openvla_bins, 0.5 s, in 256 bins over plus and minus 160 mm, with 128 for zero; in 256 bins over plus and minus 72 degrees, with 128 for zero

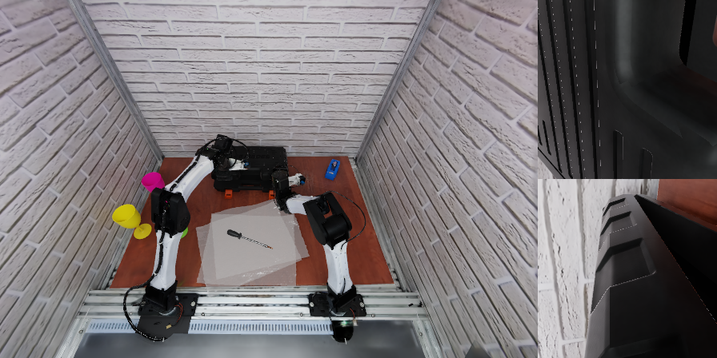R 49 -34 1021, -4 -56 82, 1 82 57, 65. L -197 -53 1002, 2 11 99, 1 99 -11, 82. Camera 891, 1 -63 -78

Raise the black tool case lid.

128 124 126 128 128 128 174 129 138 121 129 129 127 216
